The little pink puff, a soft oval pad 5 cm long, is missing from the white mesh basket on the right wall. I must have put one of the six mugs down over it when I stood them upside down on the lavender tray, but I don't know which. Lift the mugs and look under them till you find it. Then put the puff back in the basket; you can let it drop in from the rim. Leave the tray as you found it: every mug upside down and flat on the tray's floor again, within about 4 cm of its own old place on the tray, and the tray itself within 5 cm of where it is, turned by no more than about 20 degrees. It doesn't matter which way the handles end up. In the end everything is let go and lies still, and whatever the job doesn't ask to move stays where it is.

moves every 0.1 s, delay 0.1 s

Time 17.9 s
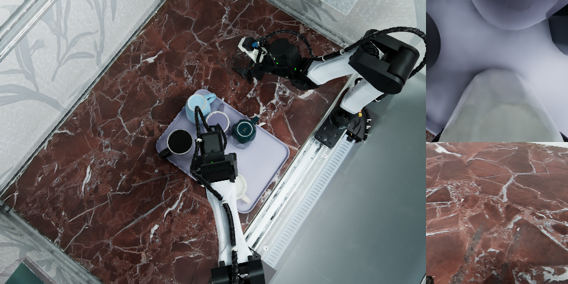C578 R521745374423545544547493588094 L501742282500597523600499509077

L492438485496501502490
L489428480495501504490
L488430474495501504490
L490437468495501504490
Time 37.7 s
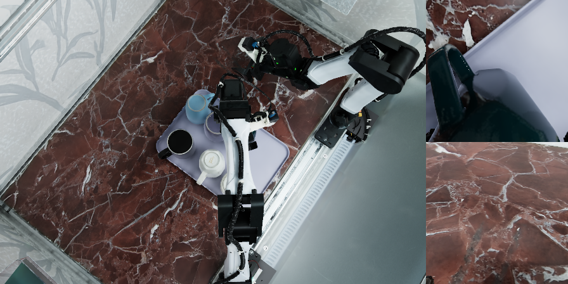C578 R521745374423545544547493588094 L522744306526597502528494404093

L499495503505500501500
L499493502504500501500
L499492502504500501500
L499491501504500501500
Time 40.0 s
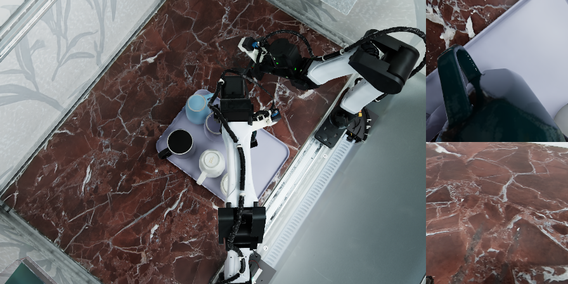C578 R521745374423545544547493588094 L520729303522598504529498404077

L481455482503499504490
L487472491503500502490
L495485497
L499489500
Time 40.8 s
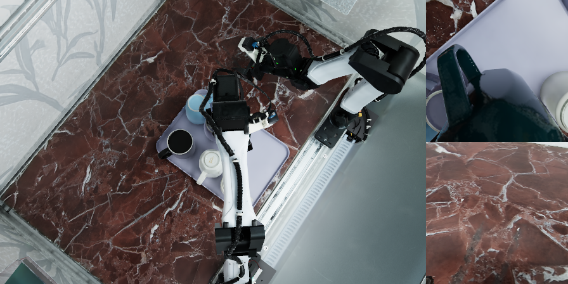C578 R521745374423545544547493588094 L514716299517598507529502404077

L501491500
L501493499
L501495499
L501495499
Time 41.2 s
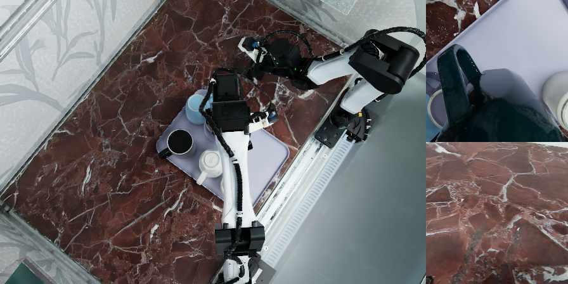C578 R521745374423545544547493588094 L514715299517598508529503404077

L502496500
L502496500
L502498500
hold
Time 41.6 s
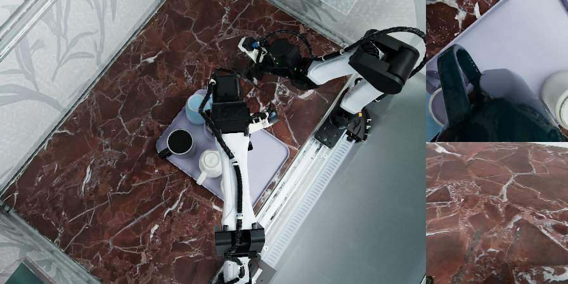C578 R521745374423545544547493588094 L514714299517598509530504405077

hold
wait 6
L505506503499500499490
L509511506499500498490
L518521513499500496490
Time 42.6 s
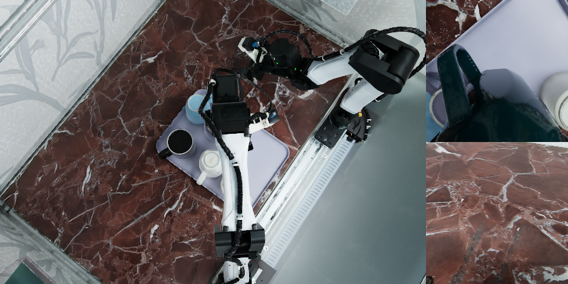C578 R521745374423545544547493588094 L514714299518598509530504405077

L525530519500500494490
L530546523499500493490
L531558525498500493490
L524565523497499494490
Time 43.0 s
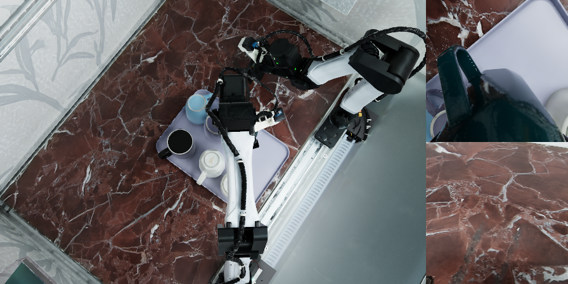C578 R521745374423545544547493588094 L520719302523597511528504404077

L518567520497499496490
L511558514498499497490
L508549510
L504536504498499499490
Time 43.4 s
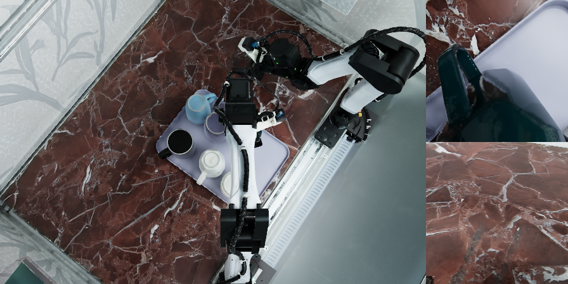C578 R521745374423545544547493588094 L524735305526596508528501404077

L501529499496499501490
L501522498496499501490
L501520498495499501490
L501519497495499501490
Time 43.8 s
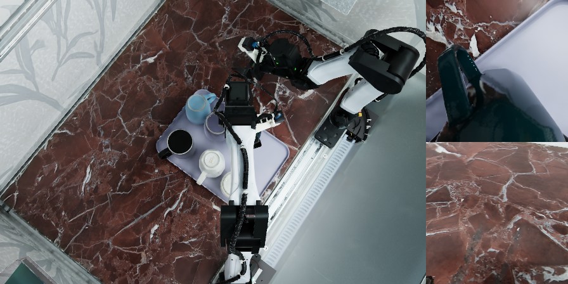C578 R521745374423545544547493588094 L525739306526596509528501404077

L501517498496499501490
L501518498495499501490
L501518498495499501490
L501516497496499501490
L500512498497499501490
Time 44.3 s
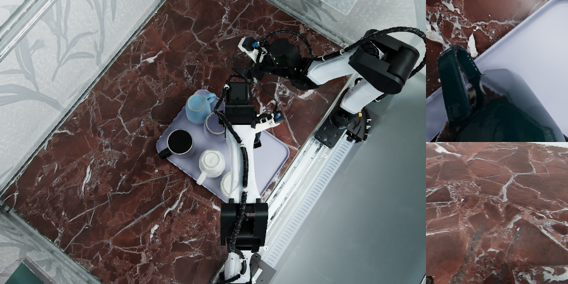C578 R521745374423545544547493588094 L525741306526596507528500404077

L499505498
hold
hold
hold
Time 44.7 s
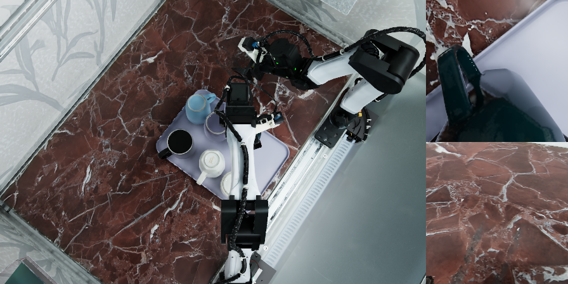C578 R521745374423545544547493588094 L525743305526596506529498404077

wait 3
L499500500500500501517
L499500500500500501517
L499500500500500500514
hold
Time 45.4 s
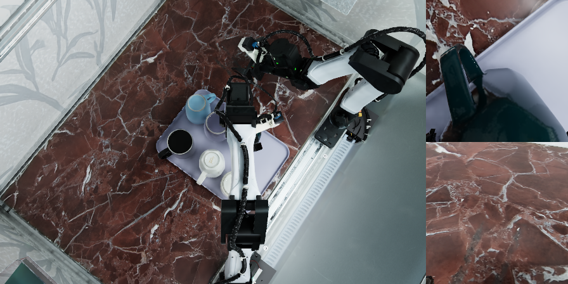C578 R521745374423545544547493588094 L525743306525597507529499404092

L500492498499500500500
L501483495498500500500
L500465491495500500500
L500450487493500500500
L495449489493492501500
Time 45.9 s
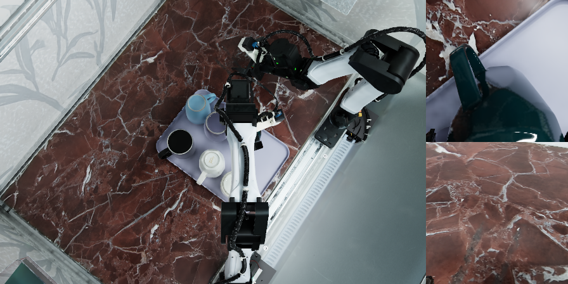C578 R521745374423545544547493588094 L525736307525597507529500404093

L490459488492484501500
L484482491491470501500
L480496498494460502500
L475504505496452502500
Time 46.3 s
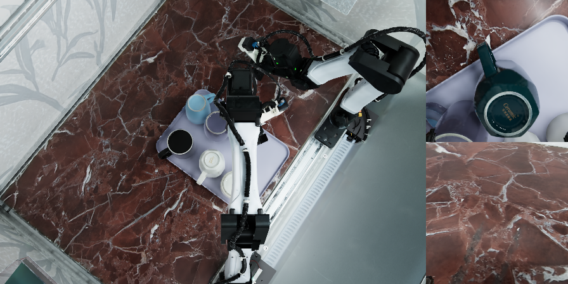C578 R521745374423545544547493588094 L523723307523597511544499410093

L473502509499449502500
L473495513503447501500
L473489514505446501500
L473490514504446501500
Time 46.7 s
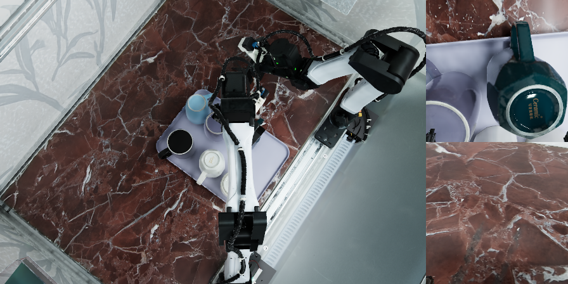C578 R521745374423545544547493588094 L517727307515598513580496440093

L473493515503446501500
L473496512502446502500
L473497511501446502500
L472499510500446502500
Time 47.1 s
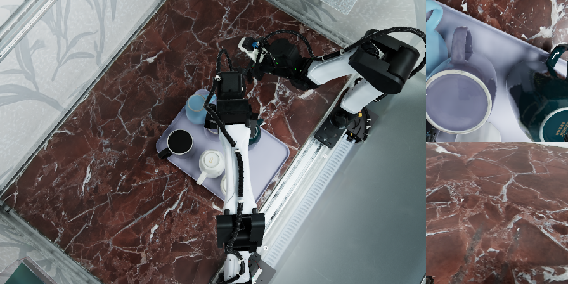C578 R521745374423545544547493588094 L512726310505598518599498486093

L471503508498446502500
L472507502496448502500
L474509497494451502500
L482506497495463501500
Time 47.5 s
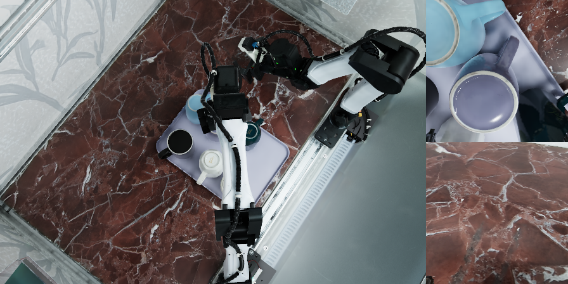C578 R521745374423545544547493588094 L507726314495598518594498535093

L488502499498474500500
L492501498498485500500
L493501497498491501500
L493502498498495501500
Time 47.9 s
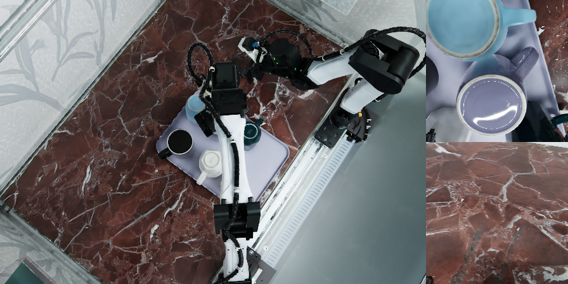C578 R521745374423545544547493588094 L505726315492598516582498557093

L493504497498496502500
L493504498498497502500
L493504498498498502500
L494504498
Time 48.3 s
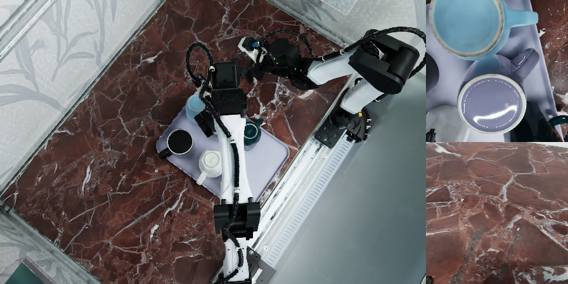C578 R521745374423545544547493588094 L504726315492598515581498559093

L495503499
L497501499
L499499500
hold
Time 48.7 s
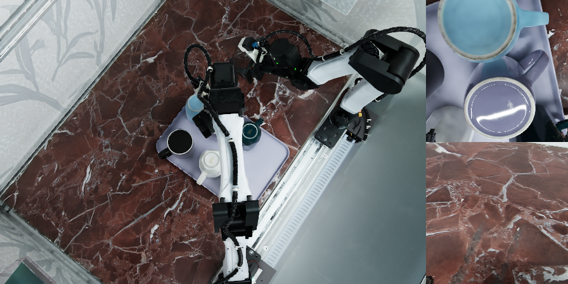C578 R521745374423545544547493588094 L503727314490599513580500560093

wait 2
L501503503502500500500
L500507505504500500500
L500521506504500500500
L500530508506500500500
L500530510508500500500
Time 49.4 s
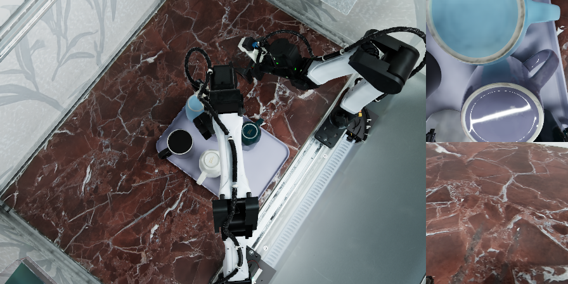C578 R521745374423545544547493588094 L503734314490599510580502560093

L500526512510500500500
L500515508508500500500
L500508502505500500500
L500498502505500500500
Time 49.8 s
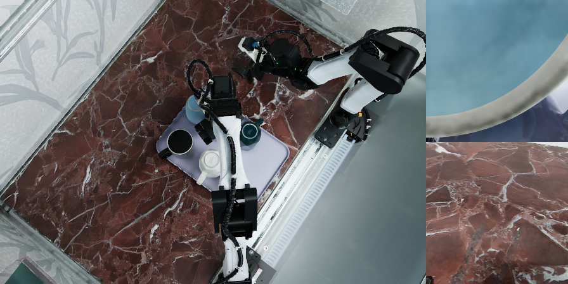C578 R521745374423545544547493588094 L503747313491599509580502560093

L500493502504500500500
L500491501504500500500
L500490500503500500500
L500490500503500500500
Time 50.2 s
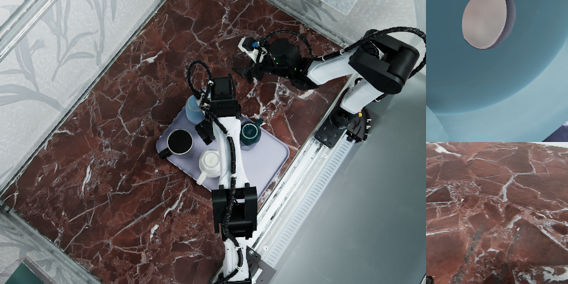C578 R521745374423545544547493588094 L503749313491599510580501560093

L500490500503500500500
L500491500503500500500
L500492501
L500495501
hold
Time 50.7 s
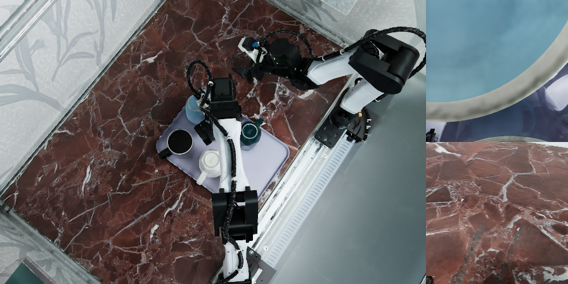C578 R521745374423545544547493588094 L503746313490599513580500560093

L500502500
hold
hold
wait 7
L501501500500500500475
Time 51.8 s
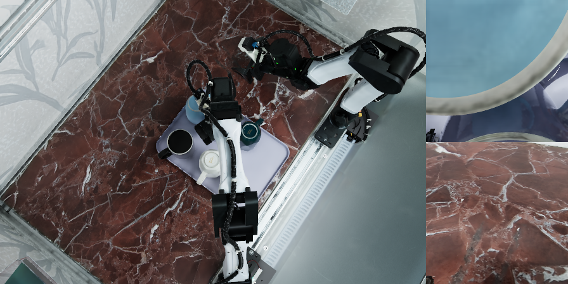C578 R521745374423545544547493588094 L503746313490599513580500560093

L501501500500500500475
L500501499499500500484
L500501499499500500484
L501495498499500500484
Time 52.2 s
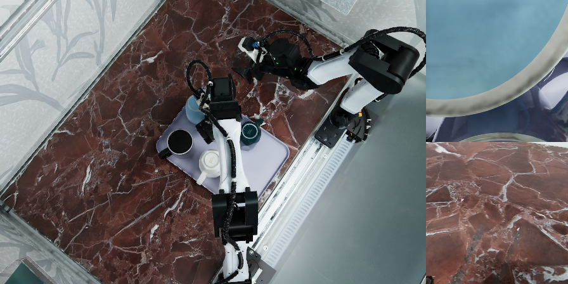C578 R521745374423545544547493588094 L503746313490599513580500560084

L501488497
L502475492497500500490
L504462486496500500490
L506446482496500500490
L508437477497500499490
L509436474
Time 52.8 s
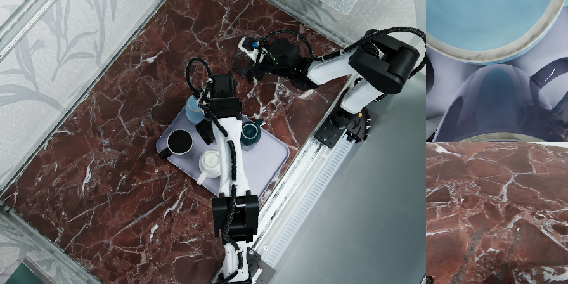C578 R521745374423545544547493588094 L503739310491599508580502560084

L511438472499500499490
L510451480501500499490
L508464491503500499490
L506477497503500499490
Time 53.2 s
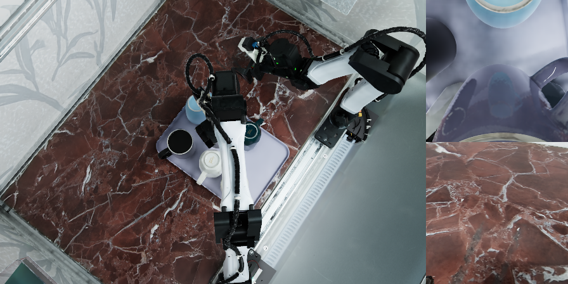C578 R521745374423545544547493588094 L505725305491599506580503560084

L505483498503500499490
L505484500504500500490
L504485500504500500490
L504485500504500500490
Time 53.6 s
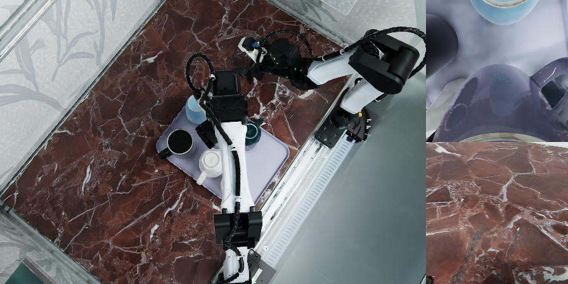C578 R521745374423545544547493588094 L505724304491599506580504560084

L504485500504500500490
L504486500504500500490
L503487501503500500490
L501490501
L500496501
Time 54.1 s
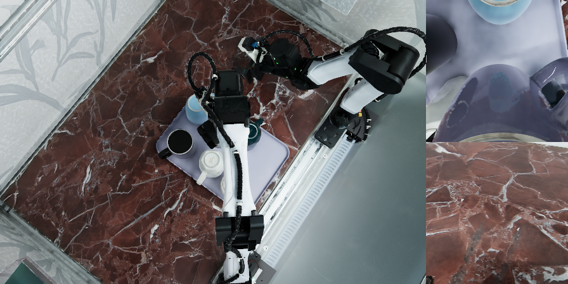C578 R521745374423545544547493588094 L506721305491599509580502560084

hold
L500503499
L500503500
L500503500
